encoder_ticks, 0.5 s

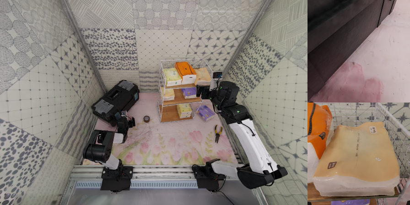R joints 17 71 91 -35 14 3, 372 -235 442, 96 4 -27, 4 -100 0, 92. L joints -6 90 22 40 -10 -6, 378 289 62, 88 6 -47, 9 -100 3, 93. Camera -119 76 892, 63 -1 -77, 0 -100 1
2238,2856,3083,1650,2208,2085,92,1974,3071,2297,2506,1936,1982,93

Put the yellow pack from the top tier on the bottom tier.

2353,2796,3058,1633,2312,2107,93,1974,3071,2297,2506,1936,1982,93
